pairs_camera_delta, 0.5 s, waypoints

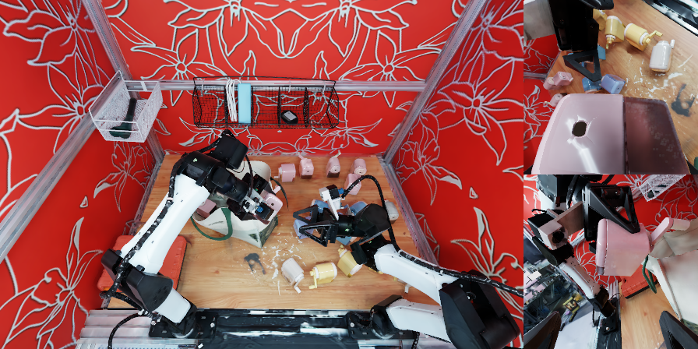R 109 134 677, -99 -10 -6, -4 -25 97, 91. L 4 85 679, 64 45 63, -57 82 -1, 78. Camera 880, 0 -65 -76

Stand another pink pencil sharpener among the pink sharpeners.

R: position x=+1 y=+3 z=-3 rotation rx=+0.3 ry=-0.3 rz=-0.1 grip=+1 | L: position x=+13 y=+12 z=-13 rotation rx=+4.3 ry=+2.9 rz=+0.2 grip=-41
